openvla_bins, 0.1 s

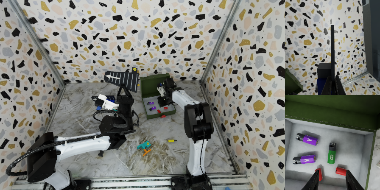R 140 50 1002, -16 26 95, 92 -31 24, 45. L -86 -34 634, -12 -92 37, 25 -39 -88, 5. Camera 884, 0 -64 -77

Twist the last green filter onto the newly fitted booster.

128 128 128 128 128 128 121 128 128 128 128 128 128 0
